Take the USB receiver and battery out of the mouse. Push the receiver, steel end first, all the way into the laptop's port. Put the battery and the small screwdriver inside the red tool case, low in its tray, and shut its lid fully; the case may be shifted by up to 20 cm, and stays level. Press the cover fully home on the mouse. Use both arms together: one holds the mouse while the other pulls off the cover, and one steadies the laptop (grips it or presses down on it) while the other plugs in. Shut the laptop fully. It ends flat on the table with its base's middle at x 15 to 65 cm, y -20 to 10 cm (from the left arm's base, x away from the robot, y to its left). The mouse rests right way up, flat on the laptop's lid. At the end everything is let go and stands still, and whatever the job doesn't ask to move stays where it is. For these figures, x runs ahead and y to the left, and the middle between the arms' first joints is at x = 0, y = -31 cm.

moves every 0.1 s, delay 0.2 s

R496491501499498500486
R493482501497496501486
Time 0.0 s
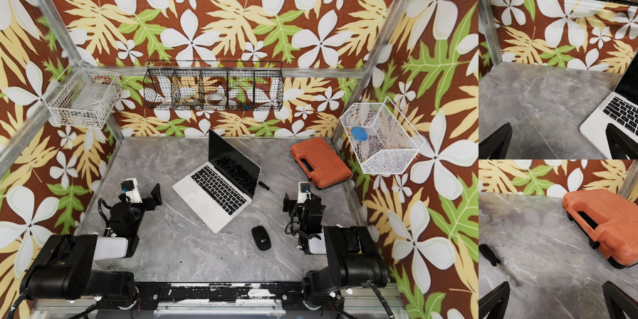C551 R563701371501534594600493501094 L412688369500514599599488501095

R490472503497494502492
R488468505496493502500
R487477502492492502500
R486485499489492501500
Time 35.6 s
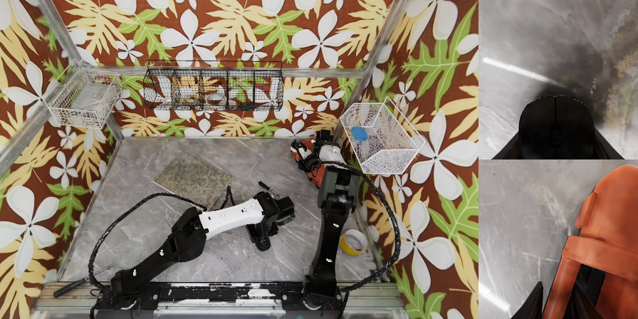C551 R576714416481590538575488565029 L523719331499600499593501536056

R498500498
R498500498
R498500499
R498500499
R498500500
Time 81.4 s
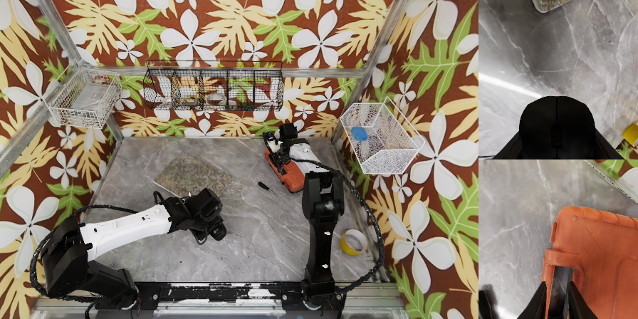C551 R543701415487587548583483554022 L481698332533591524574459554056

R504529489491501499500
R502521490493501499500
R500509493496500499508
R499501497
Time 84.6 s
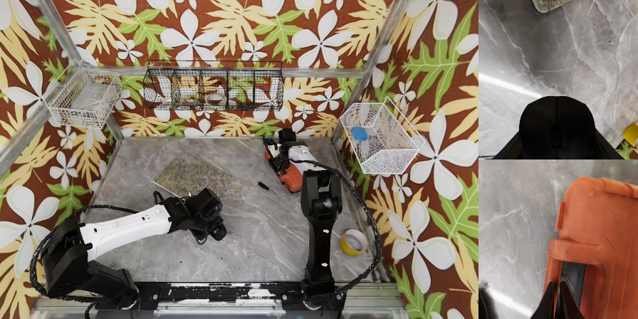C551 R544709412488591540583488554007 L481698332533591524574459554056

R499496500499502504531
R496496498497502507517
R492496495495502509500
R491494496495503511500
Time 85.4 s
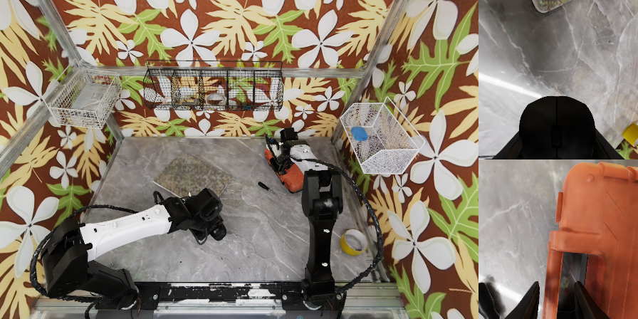C551 R545709410485592536587495550036 L481698332533591524574459554056

R494494508500513511500
R494496509500514510500
R494498509500514510500
R494501509501512509500
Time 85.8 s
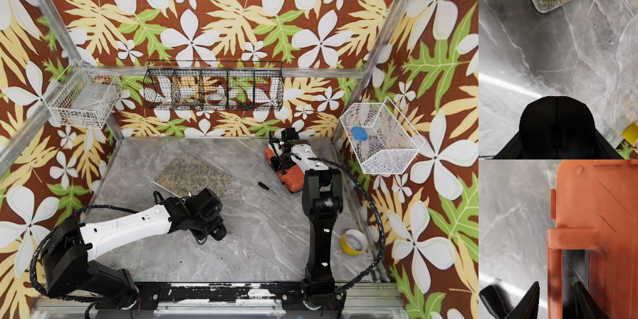C551 R545709409483592534592502540036 L481698332533591524574459554056

R494505509501510509500
R495506510501509508500
R495506510502509508500
R495505511502510508500
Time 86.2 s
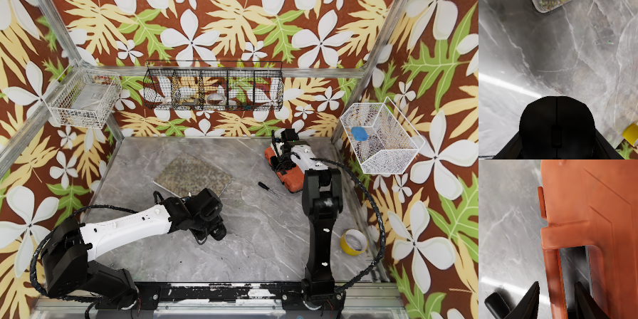C551 R545711409483593533596507529036 L481698332533591524574459554056

R495503511502510508500
R495501512503510508500
R495501511503510508500
R495502510502510508500
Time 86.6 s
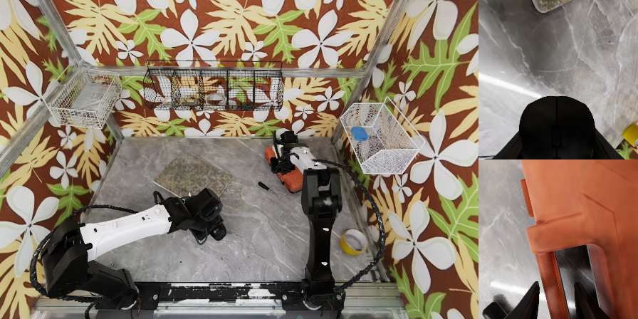C551 R545714409483593533597511519036 L481698332533591524574459554056

R495504507500510508500
R496504505500508507500
R497504505500505505500
R498505504500503504500
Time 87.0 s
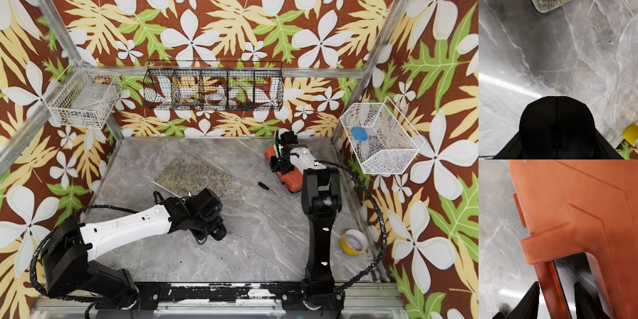C551 R545714411481592536598516511036 L481698332533591524574459554056

R498504503500502503500
R498504503500502503500
R499504503
R499504502
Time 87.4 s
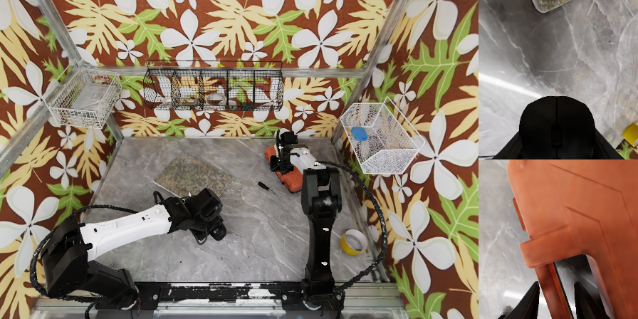C551 R544714411481591536598517509036 L481698332533591524574459554056

R500504502
R501504500
R502503500
R502503499
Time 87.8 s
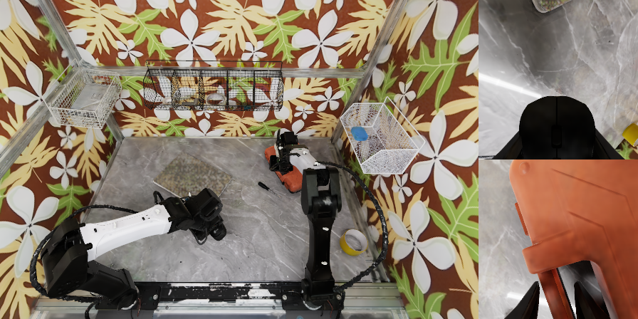C551 R543714412479590537598520508036 L481698332533591524574459554056

R502502499
R503502498
R502502498
R502502498
R502502499
R502502498
R501502498
R501502498
R501502498
R501501498
R501501498499500500493
R501501498499500499493
R500500498
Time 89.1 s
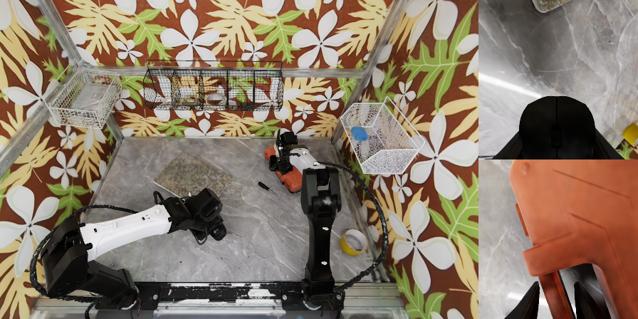C551 R543715412478590537598520508034 L481698332533591524574459554056

R499499498
R499499498
R499498498
R499498498
R499498498
R499498498
R499498498
R499498499
R499498499
R499498500
R499498500
R499498500
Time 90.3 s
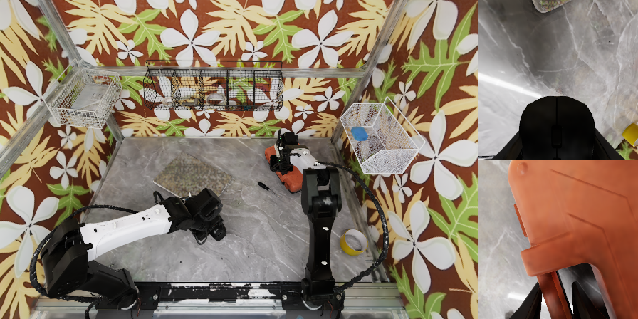C551 R544715412478590537598520508031 L481698332533591524574459554056

R499498500
R499498501
R499498501
R499498501
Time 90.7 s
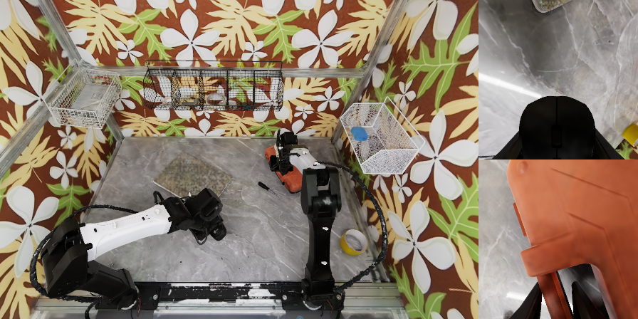C551 R544715412480591537598519508031 L481698332533591524574459554056

R498498501
R498498501
R499498501
R499498501
R499498501
R499498501
R499498501
R499498501
R499498501
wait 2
R499498500
R499495500
R499493501
R500490501
R500487502502500500500
R501486504503500499500
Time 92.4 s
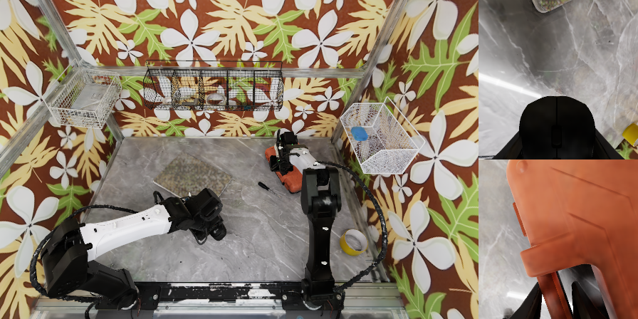C551 R544715411480591536598519507031 L481698332533591524574459554056

R501484506505501498500
R502482506505501497495
R503479507506502496495
R505477507506503495494
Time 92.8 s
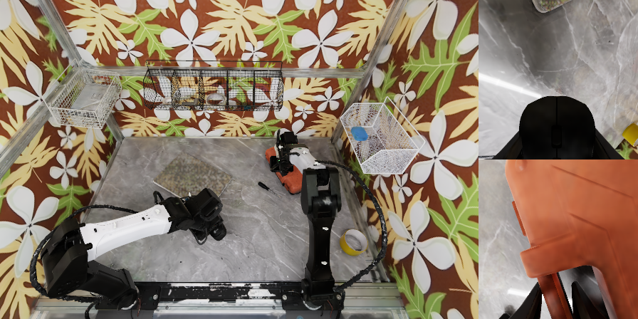C551 R544715410480592534598519507030 L481698332533591524574459554056

R506476508507504495495
R507474508507504495495
R507472509508503495500
R507470509508502495505
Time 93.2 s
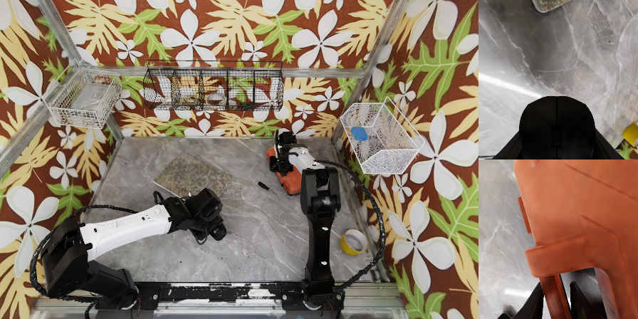C551 R544715410483593534599516507027 L481698332533591524574459554056

R507468510509501495500
R507466510509498494504
R506464511510495494500
R505463512511492493490
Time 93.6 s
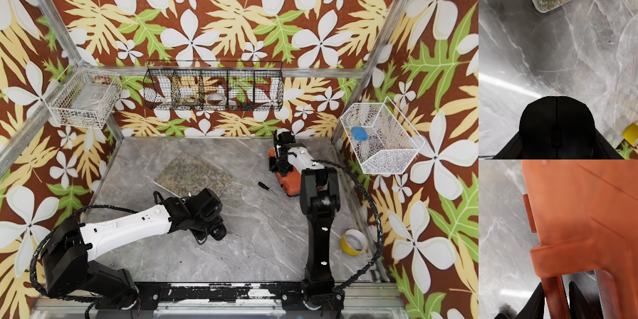C551 R545715409487593533599512507025 L481698332533591524574459554056

R504462514512489494493
R503461515512490496491
R501461516512492498492
R501461517513494499493
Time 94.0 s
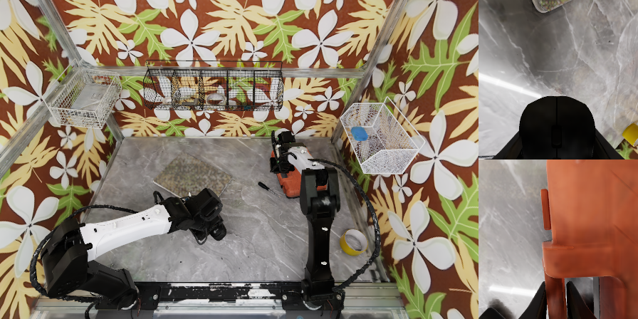C551 R546714408491595531599505514020 L481698332533591524574459554056

R501461519513496500493
R500461519513497500490
R500461519513498501504
R500462520514499501500
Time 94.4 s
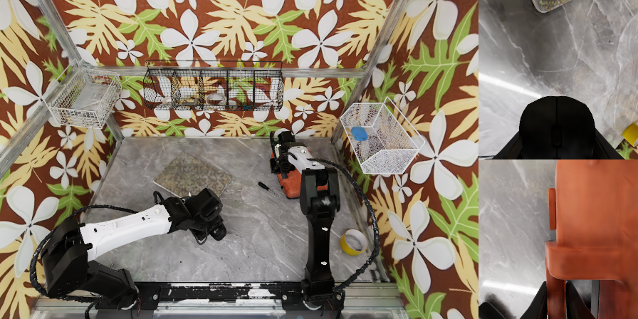C551 R547714407491595530598503518019 L481698332533591524574459554056

R500463519513499501500
R500465519513500502500
R499470518512500501500
R499474518511499500500
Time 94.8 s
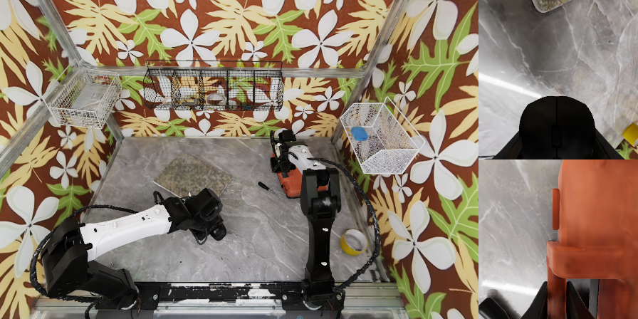C551 R547712408490595531598504519018 L481698332533591524574459554056

R500478517510499499500
R501482515509499498500
R501488512507499497500
R502494507504499497500
